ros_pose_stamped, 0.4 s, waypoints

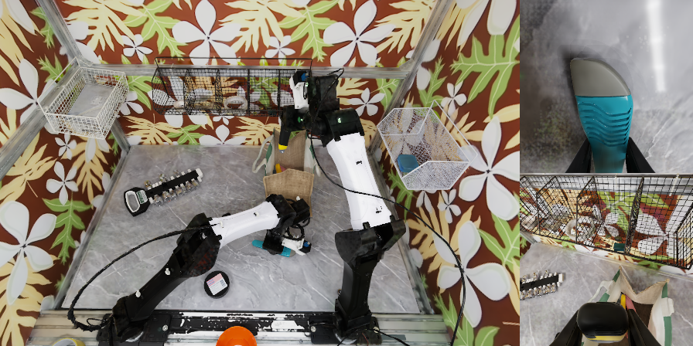R 487 -137 398, 76 35 -54, 34 -93 -14, 38. L 246 -105 14, -5 4 -100, -95 31 6, 28. Camera -120 -56 886, 63 0 -78, 1 -100 0
right_pose: {position: {x: 0.4873, y: -0.1367, z: 0.3983}, orientation: {x: -0.869, y: -0.118, z: -0.459, w: 0.142}}
right_gripper: {position: 0.0376}
left_pose: {position: {x: 0.2455, y: -0.1051, z: 0.0141}, orientation: {x: 0.588, y: -0.808, z: -0.030, w: 0.006}}
left_gripper: {position: 0.0283}

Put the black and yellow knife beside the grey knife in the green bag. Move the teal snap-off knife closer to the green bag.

right_pose: {position: {x: 0.4884, y: -0.1367, z: 0.3952}, orientation: {x: -0.871, y: -0.119, z: -0.454, w: 0.143}}
right_gripper: {position: 0.0000}
left_pose: {position: {x: 0.2522, y: -0.1108, z: 0.0188}, orientation: {x: 0.588, y: -0.808, z: -0.012, w: -0.003}}
left_gripper: {position: 0.0000}
